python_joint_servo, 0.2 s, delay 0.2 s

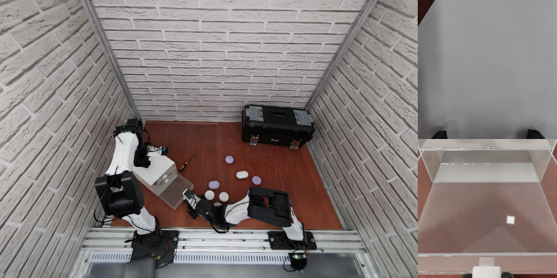R joints 78 122 53 42 22 11, 170 177 23, 54 72 -43, 80 -60 0, 20. L joints 14 95 87 -76 0 96, 316 378 161, 11 3 -99, -99 -12 -11, 57. Camera -121 81 877, 63 -1 -78, 0 -100 2
right.servo_j([1.361, 2.128, 0.923, 0.741, 0.380, 0.184])
right.gripper.move(0.020)
left.servo_j([0.237, 1.650, 1.519, -1.321, -0.008, 1.672])
left.gripper.move(0.057)

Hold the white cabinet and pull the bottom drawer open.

right.servo_j([1.386, 2.075, 0.878, 0.702, 0.409, 0.202])
right.gripper.move(0.013)
left.servo_j([0.235, 1.682, 1.624, -1.418, 0.001, 1.669])
left.gripper.move(0.056)
